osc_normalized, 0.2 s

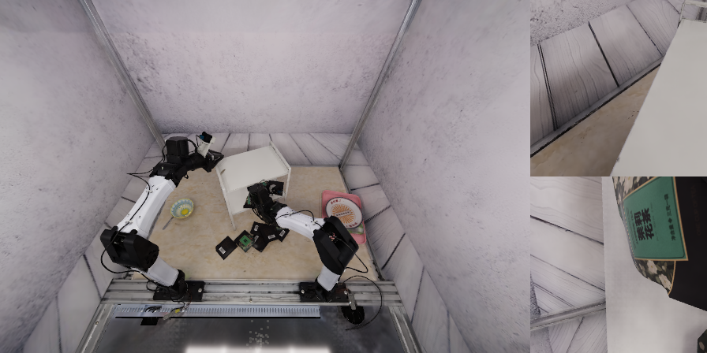R 398 6 201, 85 34 -40, -37 -15 -92, 50. L 450 143 372, 69 -64 -35, -68 -74 0, 12. Camera -129 -63 893, 66 1 -75, 1 -100 0

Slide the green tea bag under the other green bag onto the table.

[-0.158, -0.020, 0.040, 0.007, -0.014, -0.003, -0.15, 0.000, 0.000, 0.000, 0.000, 0.000, 0.000, 0.72]
